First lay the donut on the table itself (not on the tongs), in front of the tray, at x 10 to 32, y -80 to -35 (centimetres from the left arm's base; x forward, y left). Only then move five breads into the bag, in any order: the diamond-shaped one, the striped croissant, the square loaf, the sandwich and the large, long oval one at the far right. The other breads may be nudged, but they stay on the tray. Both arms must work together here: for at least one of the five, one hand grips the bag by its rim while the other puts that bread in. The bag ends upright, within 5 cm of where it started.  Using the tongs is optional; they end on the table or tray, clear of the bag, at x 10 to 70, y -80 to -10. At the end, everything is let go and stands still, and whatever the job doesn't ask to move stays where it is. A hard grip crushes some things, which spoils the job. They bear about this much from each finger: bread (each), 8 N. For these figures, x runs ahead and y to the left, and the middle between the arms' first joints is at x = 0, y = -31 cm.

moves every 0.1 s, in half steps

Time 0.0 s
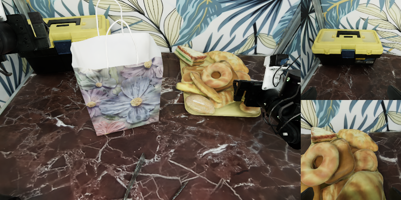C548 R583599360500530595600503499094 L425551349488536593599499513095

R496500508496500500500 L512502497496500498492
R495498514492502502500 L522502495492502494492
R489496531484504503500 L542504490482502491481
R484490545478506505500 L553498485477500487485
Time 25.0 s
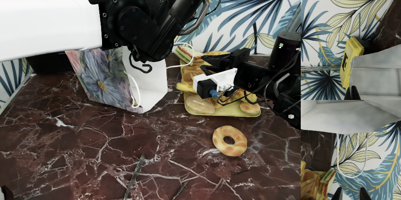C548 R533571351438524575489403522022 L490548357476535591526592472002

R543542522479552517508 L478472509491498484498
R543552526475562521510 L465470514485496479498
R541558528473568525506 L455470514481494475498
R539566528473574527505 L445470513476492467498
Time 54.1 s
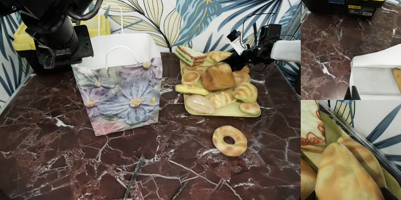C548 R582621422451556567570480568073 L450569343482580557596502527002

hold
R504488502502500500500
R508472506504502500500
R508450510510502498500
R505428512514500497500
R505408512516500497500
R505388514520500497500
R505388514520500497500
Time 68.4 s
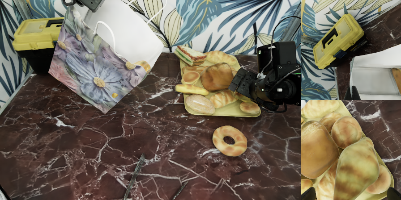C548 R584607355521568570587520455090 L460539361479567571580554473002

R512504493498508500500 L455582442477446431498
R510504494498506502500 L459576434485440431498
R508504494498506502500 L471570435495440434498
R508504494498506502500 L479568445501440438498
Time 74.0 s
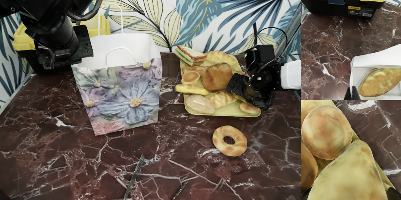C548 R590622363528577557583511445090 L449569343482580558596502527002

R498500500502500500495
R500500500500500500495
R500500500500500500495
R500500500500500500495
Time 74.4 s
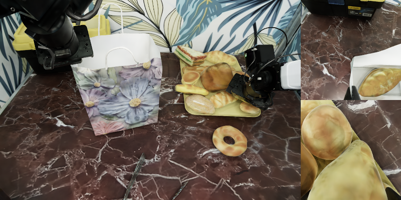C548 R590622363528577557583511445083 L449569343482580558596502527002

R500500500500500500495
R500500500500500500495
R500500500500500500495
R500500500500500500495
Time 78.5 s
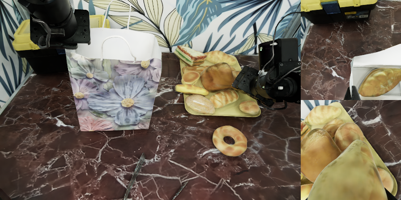C548 R582604357519565574586525455070 L451558346481580556598516510002

R431476483517480515500 L532416553502556534498
R423478476517476517500 L545420556504562544498
R419476474517474519500 L555426556506568550498
R415476472517472521500 L564434551515568557498
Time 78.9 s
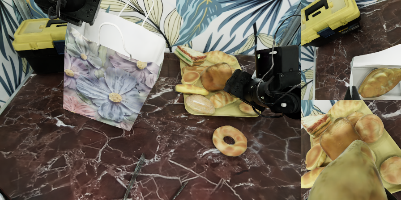C548 R570601352505560580589534469070 L458547355483577561591536480002

R413478472517470521500 L574438547521566561498
R413478470517468521500 L582450538531560565498
R411478470515468521500 L590454538539554564498
R410474468515466523500 L588470532547540556498
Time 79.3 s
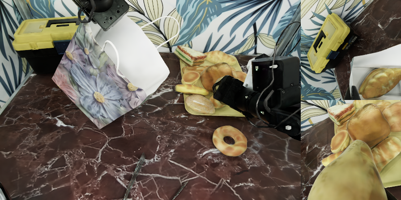C548 R556599347487554583589543486070 L472545357481568571560565454002

R410472468515466523500 L581480526548530550498
R412472464515466523500 L567482521550518536498
R412470464515466523500 L553482518549510526498
R414466462515464523500 L541488518543502516498
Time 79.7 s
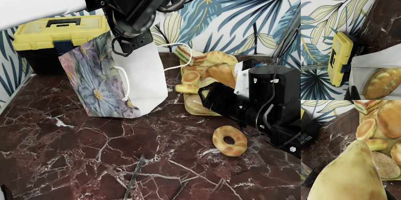C548 R542596340467547582585552505070 L485549356479551583531584456002

R414460464515464523500 L531490517539496510498
R416456464515464523500 L525484515532494503498
R418454464515466523500 L517482513528494497498
R426456467513468521500 L517476511524496493498
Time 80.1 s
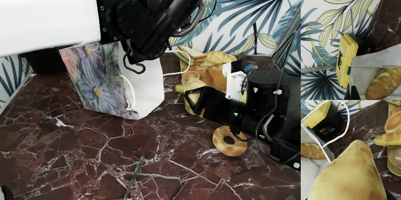C548 R530591335451539578579558521070 L488552357476542587523590463002

R433456471513472521500 L513474511522496491498
R443456477511476520500 L510472510520494489498
R447458478511478518500 L510470510517494487498
R457462482509482516500 L508470510517494487498
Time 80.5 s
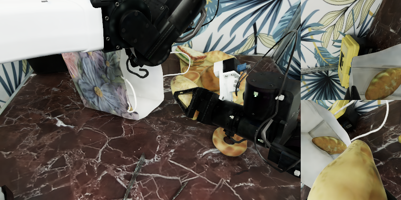C548 R520586330438530572570563534070 L489553357475539589521592466002

R461464486509484514500 L508472510515494487498
R470468491507488512500 L506472510515494487498
R474470495506490510500 L506474510513496487498
R482476499504492508500 L506474510513496487498
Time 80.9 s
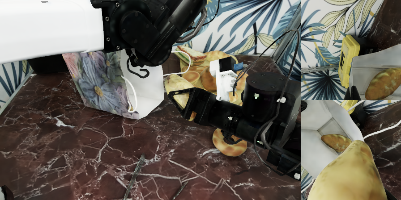C548 R516584328433527570566564539070 L489552357475538589521592467002

R484478501504494508500 L508474510513496487498
R486480503504494506500 L506476508511496487498
R488480503504496506500 L504480506510496492498
R488482503504496506500 L504486504506498494498
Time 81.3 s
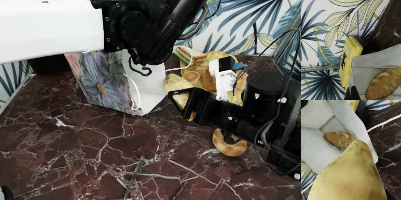C548 R516583328432526569565564540070 L489550357475535590525593471002

R490482504504496506500 L504490504504500496498
R490484504502498504500 L504492502
R492488502 L502494502
R496488504
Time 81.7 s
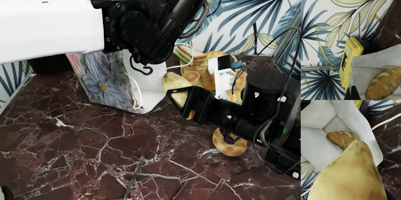C548 R514581328431524568564565541070 L490549358475534591526593472002

R498492502
hold
hold
hold
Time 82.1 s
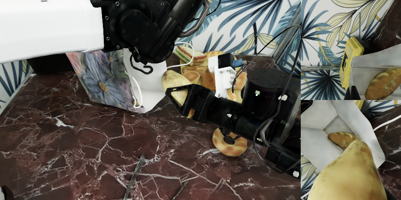C548 R514581328431523568563565542070 L490549358475534591526593473002

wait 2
R490504508498498498500
R481508517496498496500
R462514534494498492500
R448518546492496490500
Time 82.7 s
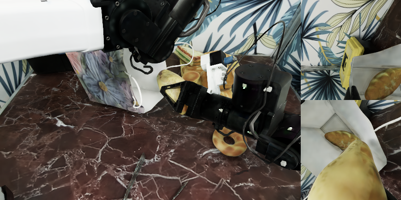C548 R510583332431528567565565540070 L490549358475534591526593473002

R438520555492496490500
R435522557492496490500
R434524555494496492500
R436526553494496494500
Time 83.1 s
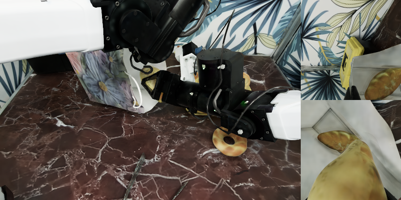C548 R499586342432534564567564538070 L490549358475534591526593473002

R448524544496496494500
R456520538
R465514528
R471512521
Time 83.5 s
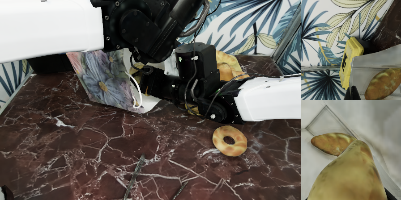C548 R492590348432536563568563537070 L490549358475534591526592472002

R482510511
R492506504
R498504500
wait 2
R500504500
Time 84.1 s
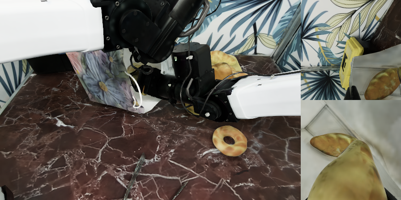C548 R491590349431536563568564537070 L490549358476534591526592472002

R500504500
R500506500
R500506500
R500504500
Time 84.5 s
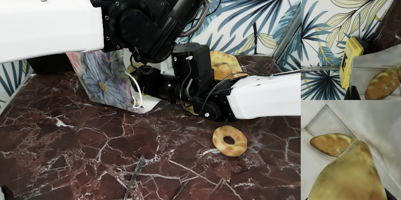C548 R490590349431536563568563537070 L490549358476534591526592472002

hold
hold
hold
R500502498498500498516
